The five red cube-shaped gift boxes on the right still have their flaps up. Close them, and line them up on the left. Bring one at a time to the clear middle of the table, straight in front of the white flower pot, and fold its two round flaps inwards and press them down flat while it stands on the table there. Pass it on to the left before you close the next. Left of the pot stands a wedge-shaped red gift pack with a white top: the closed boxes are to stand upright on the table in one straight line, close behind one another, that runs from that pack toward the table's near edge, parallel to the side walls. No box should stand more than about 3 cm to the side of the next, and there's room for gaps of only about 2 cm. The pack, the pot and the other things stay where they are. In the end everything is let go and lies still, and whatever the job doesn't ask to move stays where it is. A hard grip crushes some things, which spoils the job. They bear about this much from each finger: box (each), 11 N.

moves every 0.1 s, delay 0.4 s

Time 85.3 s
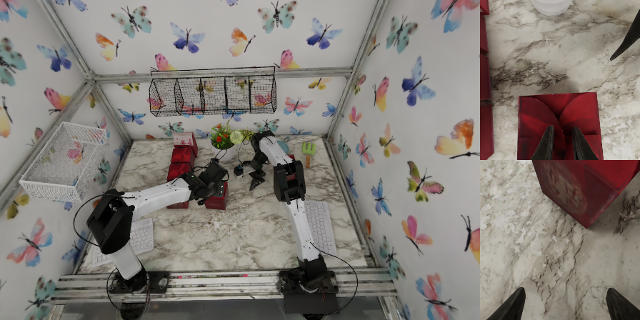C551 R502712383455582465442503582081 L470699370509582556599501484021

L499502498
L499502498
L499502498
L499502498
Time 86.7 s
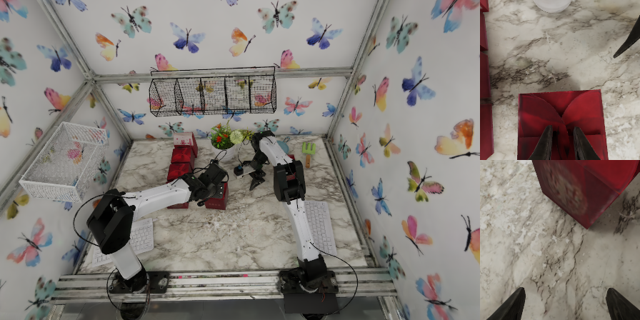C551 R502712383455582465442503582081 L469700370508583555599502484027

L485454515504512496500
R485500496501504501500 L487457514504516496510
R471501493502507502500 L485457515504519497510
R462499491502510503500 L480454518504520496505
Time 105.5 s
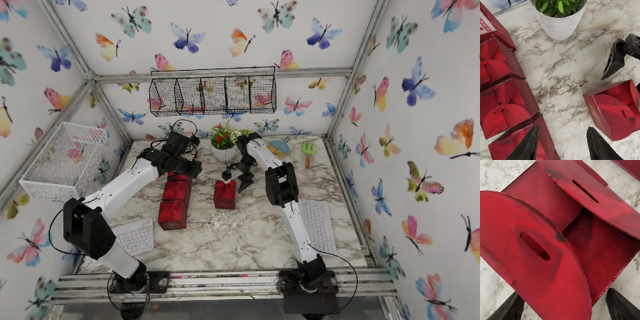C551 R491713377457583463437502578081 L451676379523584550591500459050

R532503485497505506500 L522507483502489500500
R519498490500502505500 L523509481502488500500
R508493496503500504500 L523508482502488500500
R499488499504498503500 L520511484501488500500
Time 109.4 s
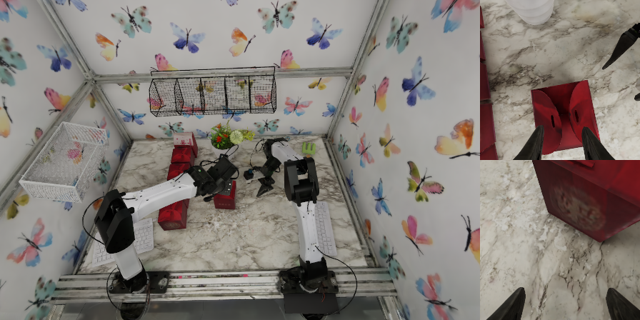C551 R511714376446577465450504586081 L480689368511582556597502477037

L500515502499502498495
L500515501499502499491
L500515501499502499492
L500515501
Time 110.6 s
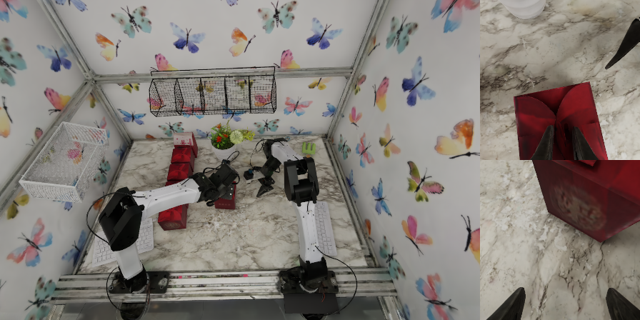C551 R511714376446577465450504586081 L481698369513582556597502476021

L498507500
L499504499
L500502499
L499502498
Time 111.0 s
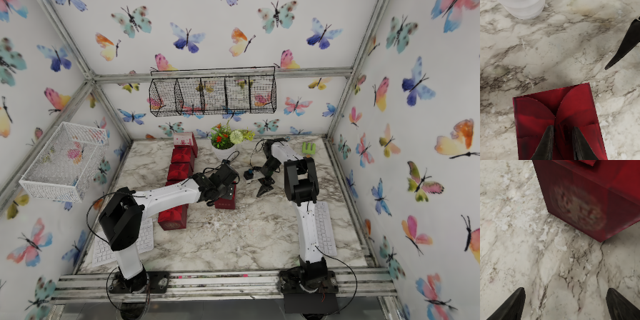C551 R511714376446577465450504586081 L480699369513582556597501475021

L499502498
L499502498
L499502498
L499502498
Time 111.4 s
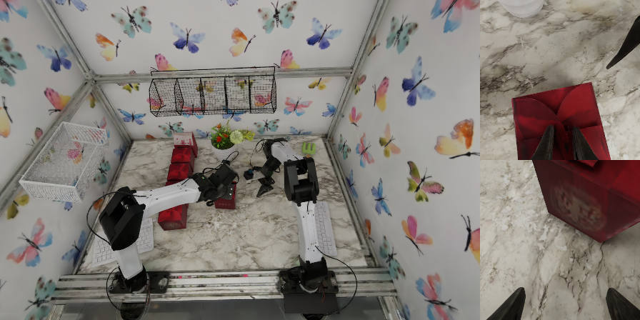C551 R511714376446577465450504586081 L480700370514582555597501475021

L499502498
L499502498
L498502498
L498502499
L492488495
L487475492
L485470491
L477465488504502499509
L472462487508503496509
L468461485510504495505
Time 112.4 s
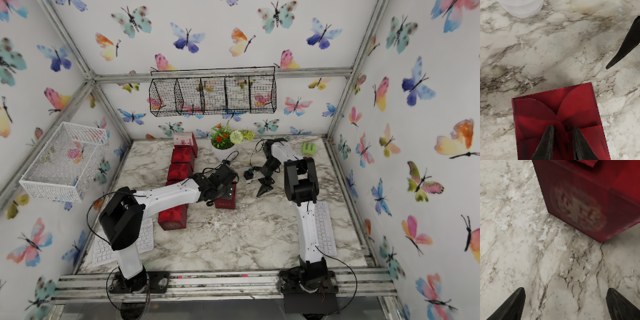C551 R511714376446577465450504586081 L479699368513584553597502474021

R485500502501499501500 L470459488513506494505
R470499503502499501500 L473459490516507493505
R459499505503499501500 L475461491517508493500
R455495505504498502500 L475460492518509491505
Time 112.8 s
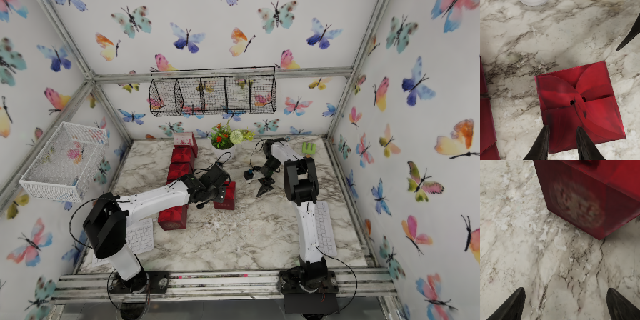C551 R511714376446577465450504586081 L469695362513584553596503473029

R457493506505499502500 L476458492519509490505
R462492506505500503500 L476459492519509491500
R469493502504501503500 L477458491519511490500
R474494498503502503500 L477459490520512490500
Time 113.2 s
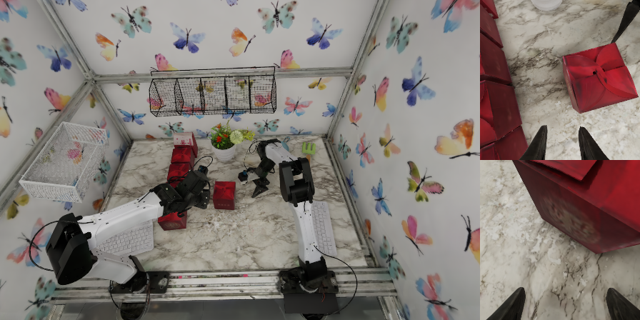C551 R501715376448578464446504584081 L457688355519579559594502466036

R478494496502502503500 L479461491519511491500
R481492490501504503500 L480461489519512491507
R482487488502505504500 L479461488520514490507
R483482489503506505500 L481464488518513491500
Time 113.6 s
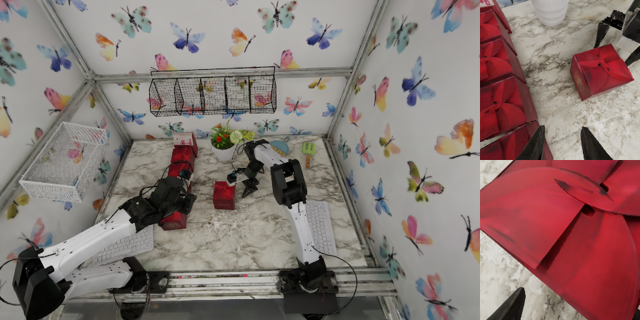C551 R492716375449579466445501583081 L446682350529569566592500460038

R481475486504508507500 L482463485519515491500
R479474482505509508500 L484463481519517491500
R481475481504509508500 L486470482516516493500
R478476479504510509500 L489470478516519492506
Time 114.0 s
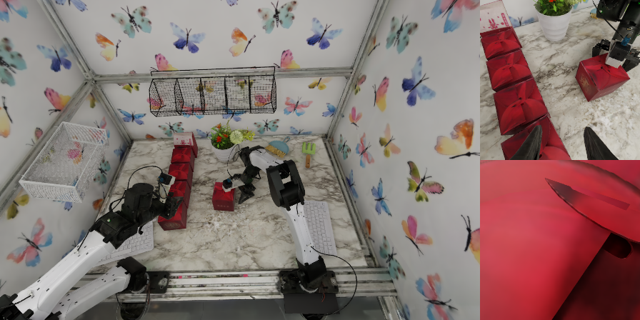C551 R489720369451579463447507585081 L435675346538556573589498455045

R477478477504511510500 L490469476517522492506
R479480478503511509500 L492469476517520492500
R476478478504513509500 L507472479516520495500
R475478478505516510500 L520475483513520498500
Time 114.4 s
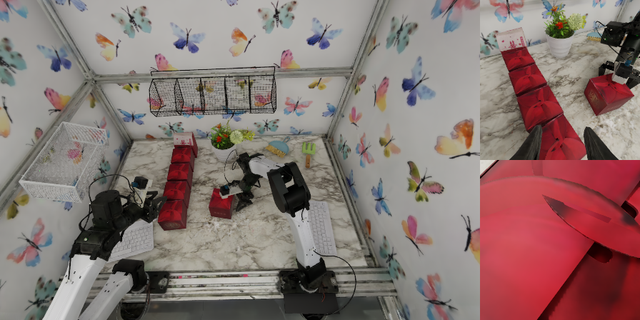C551 R487719359447578467454506588081 L425668343547543577586497450047

R477479480504515509500 L518477489511515501500
R475478481505518509500 L511479494510509502500
R472479483505521509500 L507480497509505503500
R476481487505519508500 L505480498509504503500
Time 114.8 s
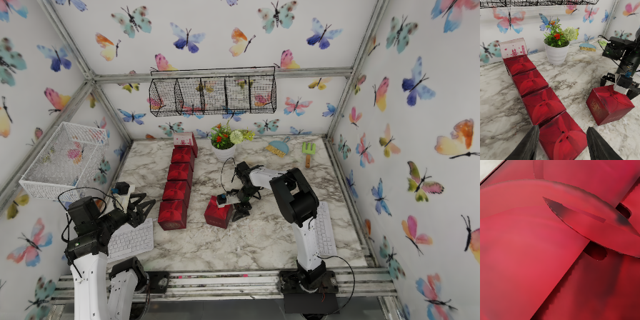C551 R484719346443577471464508593081 L420665339557533575581493442050

R474480488506523507500 L503482499508502503500
R471479490507526507500 L502488499506502502500
R470480484506530506500 L501494500504501501500
R466478485506531507500 L500497501
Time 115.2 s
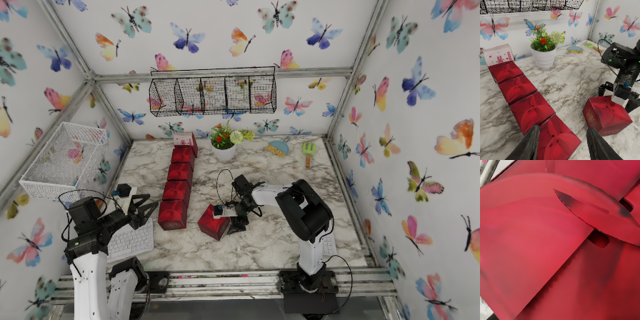C551 R480718332439576480479509597081 L422663338561530573577496437050

R464478492506534508500 L499499501
R464478496506536508500
R462477498506537508500
R461476499505537509500
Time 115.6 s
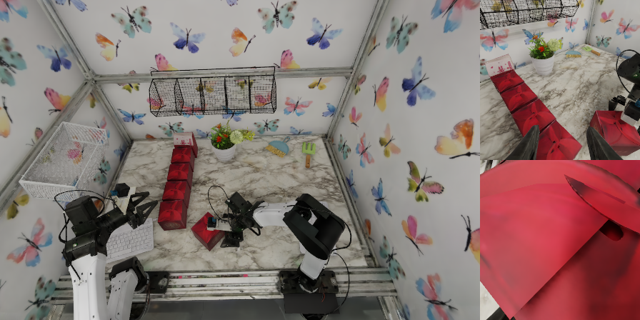C551 R475719321438578492497508600081 L423660337562528573576499435050

R459475502505537509500
R455476505504537509500
R453476507503537509500
R456479507502537507500
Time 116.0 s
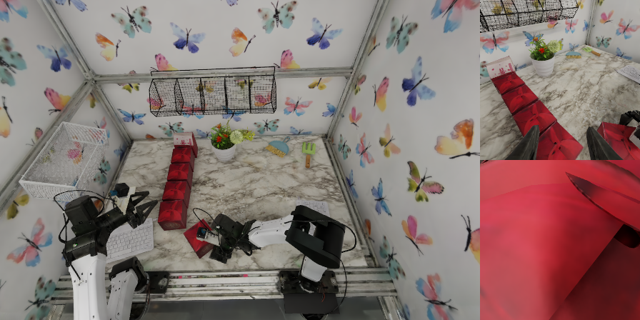C551 R468719312441580510523505597081 L423660337562527573576500435050

R458482508502536506500
R459483508501535505500
R461485510501533505500
R465485511501530504500
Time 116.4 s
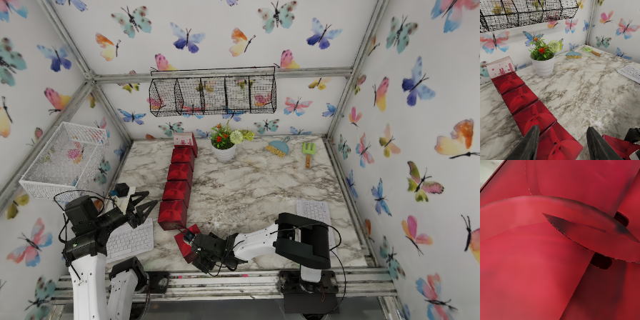C551 R455717309446580528550503587081 L423660337562527573576500435050

R473486511501525504500
R479487511501519503500
R483487511502515503500
R484487510502512503500
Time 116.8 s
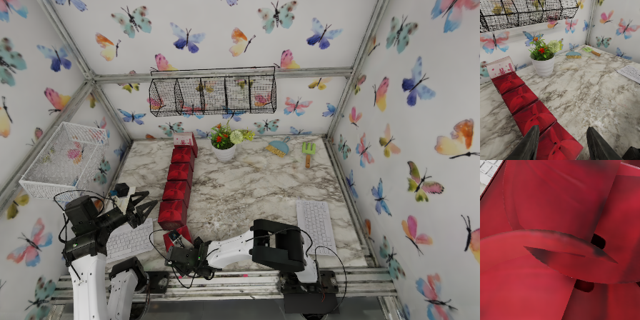C551 R440717309458580542574504567081 L423660337562527573576500435050

R484487509502510504500
R485487508503508504500
R485486508503507505500
R484486508503507505500
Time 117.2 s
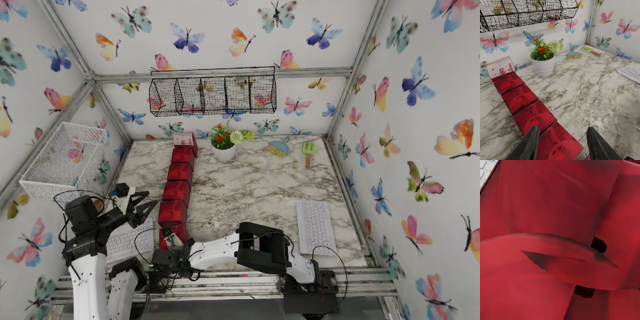C551 R436717310464582545582504558081 L423660337562527573576500435050

R483485508503506505500
R484485508503506505500
R488486508504505505500
R491486507504504505500
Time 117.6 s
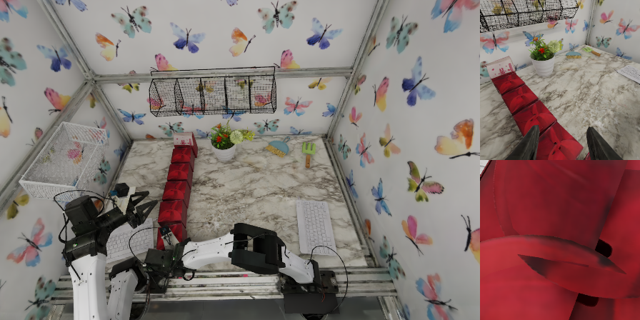C551 R434717311467583546585504553081 L423660337562527573576500435050

R491486507504503505500
R490485507504503506500
R490485507504503506500
R491486506504502505500
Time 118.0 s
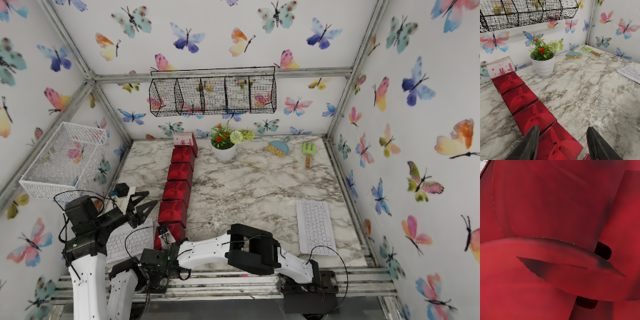C551 R432717311469583546586504551081 L423660337562527573576500435050

R493490504503502504500
R494493503502501503500
R496496501
R498498500
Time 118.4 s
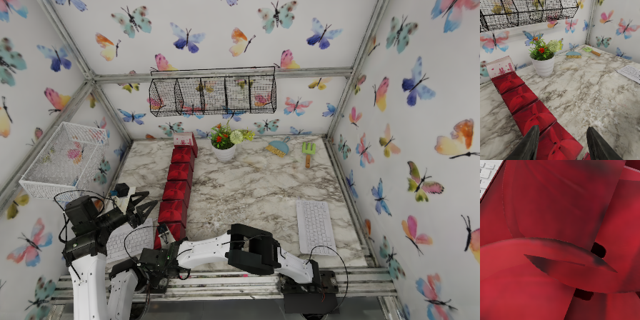C551 R431716312468582548587504550081 L423660337562527573576500435050

hold
hold
hold
hold
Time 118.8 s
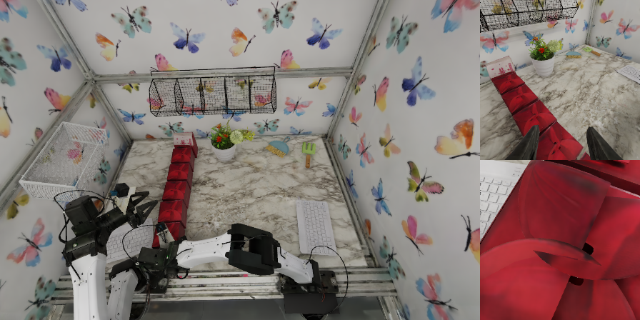C551 R430714313467580550587505549081 L423660337562527573576500435050

R510497491
R520493483
R531479485
R535459491
R535442502500501504500
R536440507500501503500
R540448510
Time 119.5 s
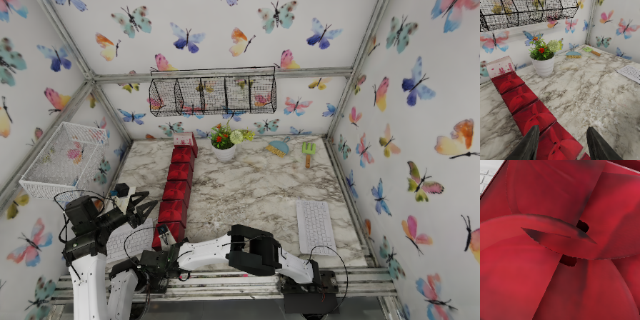C551 R434716309469581550587503550081 L423660337562527573576500435050

R543457513500501497500
R535476511500500495500
R525489507500499495500
R516500503499499495500
